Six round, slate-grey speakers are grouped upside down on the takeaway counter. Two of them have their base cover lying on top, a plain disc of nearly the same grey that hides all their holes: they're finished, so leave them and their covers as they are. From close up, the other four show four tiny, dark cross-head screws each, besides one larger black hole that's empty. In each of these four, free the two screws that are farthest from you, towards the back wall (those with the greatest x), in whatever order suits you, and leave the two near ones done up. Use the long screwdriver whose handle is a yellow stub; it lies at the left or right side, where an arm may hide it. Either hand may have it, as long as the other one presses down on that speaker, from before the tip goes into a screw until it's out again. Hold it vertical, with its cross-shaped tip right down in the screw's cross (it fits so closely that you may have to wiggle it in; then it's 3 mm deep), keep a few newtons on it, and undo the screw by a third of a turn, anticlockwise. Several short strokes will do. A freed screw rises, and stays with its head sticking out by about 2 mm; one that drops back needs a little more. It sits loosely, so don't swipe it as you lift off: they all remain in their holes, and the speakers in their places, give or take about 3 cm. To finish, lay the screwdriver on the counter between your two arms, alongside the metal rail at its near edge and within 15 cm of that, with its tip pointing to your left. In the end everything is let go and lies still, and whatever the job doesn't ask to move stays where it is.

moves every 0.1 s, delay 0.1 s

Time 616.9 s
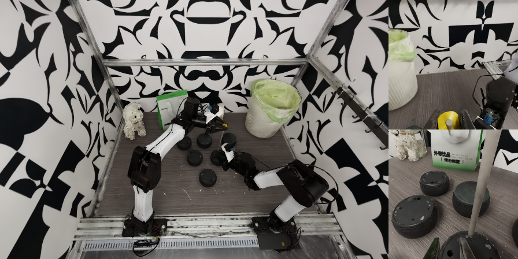C551 R536702369438531572576503565022 L543648372598512487486504401023

R513515502490526496500 L512527499497510502490
R514514503490526496500 L510527498497508502490
R513511504491526497500 L507520494497506501490
R511506506493526498500 L506513494498506500490
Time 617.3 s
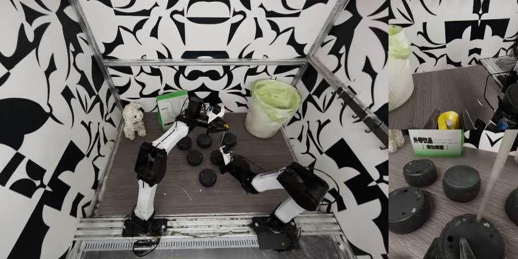C551 R538708367454541579587505549022 L545654374597514482482502402023

R510505506494526498500 L505508493499505500490
R510506505494526497500 L504508494499505500490
R511512504494523497500 L505508494498504500490
R512519503495519497500 L505508494498504500490
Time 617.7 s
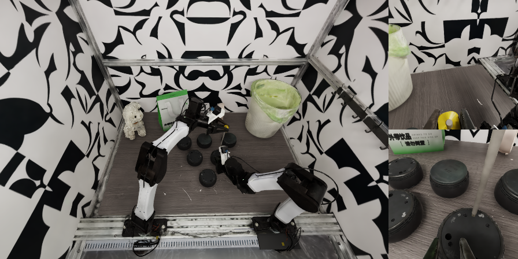C551 R538708367469545584595506531022 L545654373597513481480503402023

R515522501494514495500 L504507496498503500490
R514519500495510494500 L503506498
R511512499496507494500 L501503499
R509511499496505494500
